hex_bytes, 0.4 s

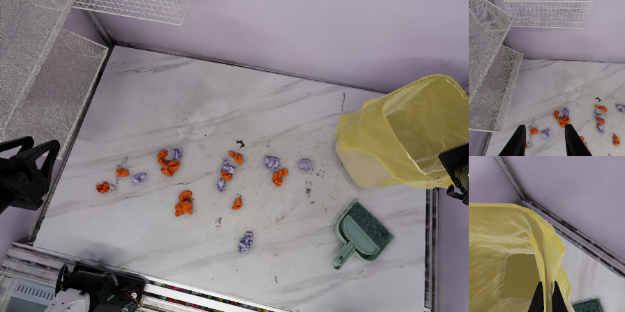R 477 517 122, 53 77 35, 44 11 -89, 5. L -300 370 115, 15 53 83, 99 -1 -17, 34. Camera 770, 0 97 26, 100 0 0

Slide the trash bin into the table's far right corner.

7FC7F98077FA7FD7F78688038017FB8098018089F3
